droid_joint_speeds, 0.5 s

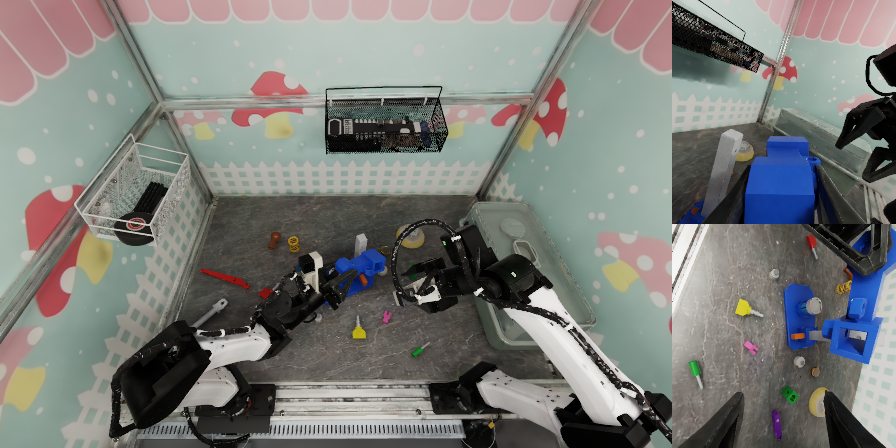R joints 28 63 72 -69 -20 -81, 195 -137 255, 28 52 -81, 84 28 47, 61. L joints -47 76 20 68 6 -21, 247 16 257, 59 -77 22, -79 -51 33, 43. Camera -115 47 883, 63 -1 -78, -1 -100 0

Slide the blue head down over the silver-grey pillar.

[-0.15, -0.41, -0.21, 0.03, -0.02, 0.03, 0.34, 0.07, -0.09, 0.20, -0.32, -0.07, -0.49, 0.69]
